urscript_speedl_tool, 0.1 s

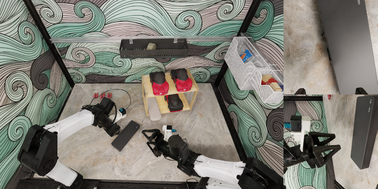R 0 709 333, -78 26 57, 21 97 -16, 94. L -178 772 418, 26 95 16, 66 -5 -75, 57. Camera 859, -3 75 66, 100 4 0

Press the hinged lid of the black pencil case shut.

speedl(in_tool([0.000, 0.000, 0.000, 0.00, 0.00, 0.00]), a=5) # right
rq_move(0) # right
speedl(in_tool([-0.060, -0.041, -0.059, -0.08, 0.70, 0.16]), a=5) # left
rq_move(101) # left
